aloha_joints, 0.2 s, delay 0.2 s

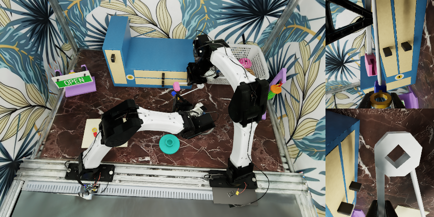R joints 20 118 113 -73 -14 95, 402 -111 148, 8 30 -95, -95 -25 -16, 7. L joints -71 123 88 -33 -84 35, 303 -52 154, 95 28 -12, -17 19 -97, 22. Camera -173 6 848, 52 0 -86, 4 -100 2
[-1.245, 2.147, 1.533, -0.567, -1.461, 0.616, 0.24, 0.354, 2.064, 1.975, -1.271, -0.252, 1.664, 0.07]

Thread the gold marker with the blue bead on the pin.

[-1.237, 2.185, 1.584, -0.555, -1.467, 0.661, 0.00, 0.351, 2.064, 1.985, -1.274, -0.252, 1.668, 0.00]
